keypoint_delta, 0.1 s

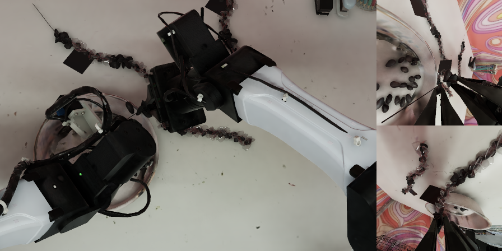R -3 760 315, -47 87 14, 32 32 -89, 10. L -34 761 277, 25 64 73, 57 -70 43, 6. Camera 853, 7 94 35, 100 -7 0

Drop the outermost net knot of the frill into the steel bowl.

R500500500503503491497497509 L504502495498505496504497501
